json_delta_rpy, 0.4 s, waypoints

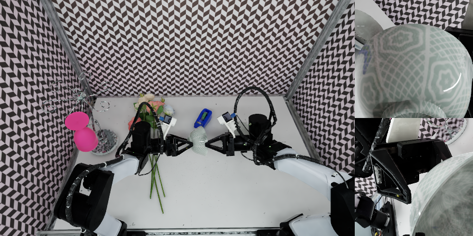R 280 -31 226, 10 97 -21, 69 -22 -69, 2. L 306 47 194, 19 -97 -15, -66 -24 72, 66. Camera -111 82 873, 62 0 -78, -1 -100 -1

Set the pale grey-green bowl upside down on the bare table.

{"right": {"position": {"x": 0.3, "y": -0.1, "z": 0.1}, "rotation": {"roll": 0.0, "pitch": -0.1, "yaw": -0.1}, "grip": 0.00}, "left": {"position": {"x": 1.9, "y": 0.6, "z": 0.2}, "rotation": {"roll": 0.1, "pitch": -0.4, "yaw": 0.7}, "grip": 0.28}}
